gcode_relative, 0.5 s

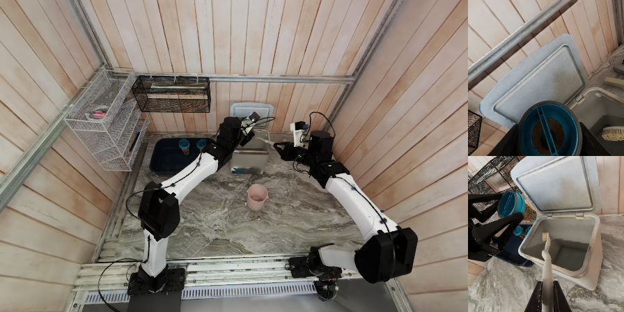R 397 -185 290, 76 53 -37, 34 -81 -48, 9. L 501 -68 319, 85 -50 -20, -52 -70 -49, 56. Camera -92 52 865, 61 -8 -79, -9 -100 3

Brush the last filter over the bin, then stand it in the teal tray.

T1 G91 G1 X41.8 Y-68.6 Z91.1 A-10.2 B-19.2 C34.5 S0.0
T2 G91 G1 X-13.2 Y-22.0 Z2.2 A39.5 B-7.8 C-4.5 S15.4
